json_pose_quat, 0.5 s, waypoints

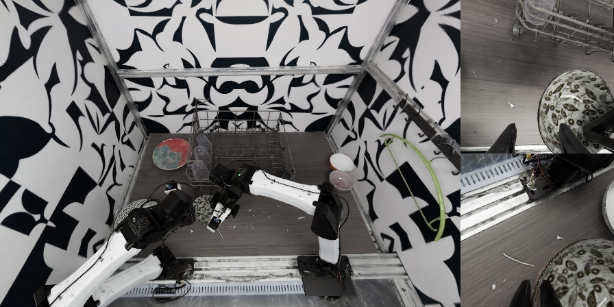R 140 112 165, -32 45 -83, 48 84 26, 8. L 152 216 208, 54 -16 -83, 12 -96 27, 40. Camera -129 63 888, 63 -1 -78, -2 -100 0
{"right": {"position": [0.140, 0.112, 0.165], "rotation": [0.216, -0.213, -0.934, -0.190], "gripper": 0.008}, "left": {"position": [0.152, 0.216, 0.208], "rotation": [0.113, 0.951, 0.094, 0.272], "gripper": 0.040}}

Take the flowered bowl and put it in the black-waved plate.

{"right": {"rotation": [0.217, -0.213, -0.933, -0.190], "gripper": 0.000}, "left": {"position": [0.175, 0.201, 0.164], "rotation": [0.120, 0.952, 0.078, 0.269]}}
